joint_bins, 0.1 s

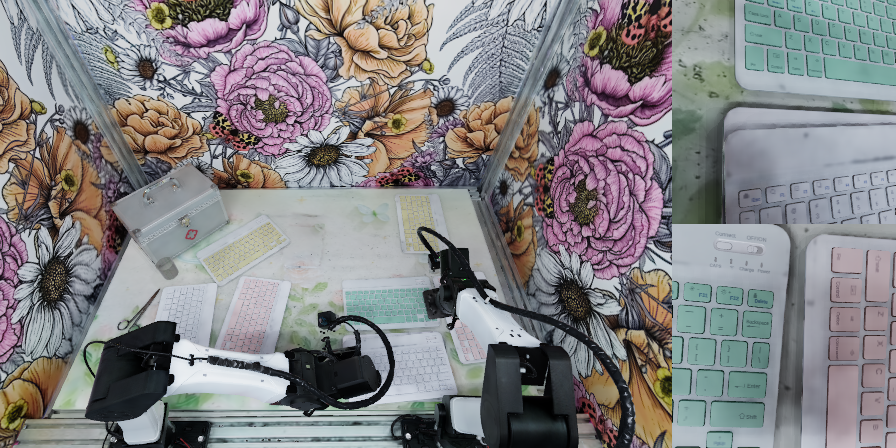R joints -3 75 40 -30 3 -12, 282 -330 60, 40 -9 -91, 12 -98 15, 40. L joints -82 104 65 -21 -34 -81, 149 -95 79, 61 -32 -73, -2 -92 39, 41. Camera -147 -66 877, 65 0 -76, -1 -100 0

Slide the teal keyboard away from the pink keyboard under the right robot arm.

129 131 128 131 130 127 108 128 128 128 128 128 128 110
